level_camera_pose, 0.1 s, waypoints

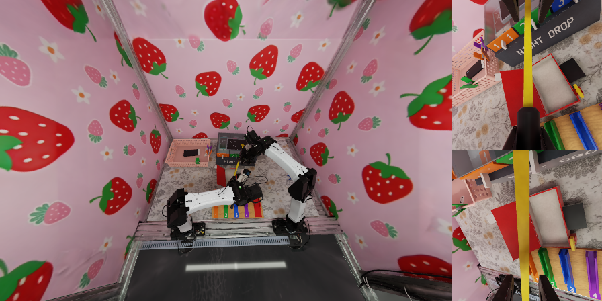R 95 675 464, -47 87 12, 83 49 -28, 27. L 46 690 333, -13 60 79, 82 51 -25, 20. Camera 893, 0 77 63, 100 0 0
R524669366453587512583549472027 L511672333487560579582551475020

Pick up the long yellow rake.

R529658367450584520583553483000 L511672330490561579586545476000
